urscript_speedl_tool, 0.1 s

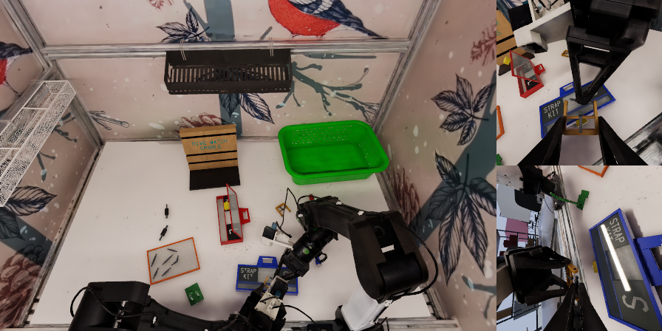R 70 782 250, -66 56 -50, 21 78 59, 4. L 46 786 214, 30 51 81, 87 20 -45, 46. Camera 876, -1 77 63, 100 1 0

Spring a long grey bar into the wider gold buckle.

speedl(in_tool([0.001, -0.002, 0.004, 0.04, -0.25, -0.12]), a=5) # right
rq_move(255) # right
speedl(in_tool([0.006, -0.021, -0.003, 0.15, 0.00, 0.11]), a=5) # left
rq_move(255) # left
